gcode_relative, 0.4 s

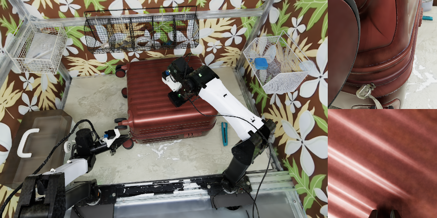R 325 -90 259, 34 20 -92, 56 -83 2, 11. L 230 152 114, 39 -89 -25, -92 -37 -13, 9. Camera -112 -14 888, 53 -3 -85, -7 -100 -2

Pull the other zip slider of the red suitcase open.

T1 G91 G1 X0.0 Y0.0 Z0.0 A0.0 B0.0 C0.0 S10.5
T2 G91 G1 X27.5 Y11.4 Z-6.5 A-6.0 B5.5 C-0.2 S2.6
